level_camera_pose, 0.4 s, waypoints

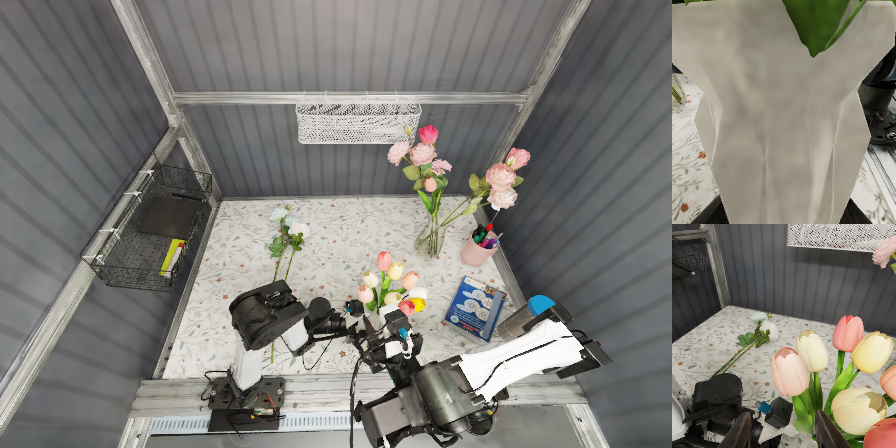R 83 566 210, -34 20 92, 94 -1 35, 40. L 114 798 285, 99 12 9, 9 1 -100, 61. Camera 891, 0 78 63, 100 0 0
R521642303466520592594499535040 L529700321599512509509501400061

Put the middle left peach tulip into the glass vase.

R521642303467518592594495535040 L528701321599513509509499400044
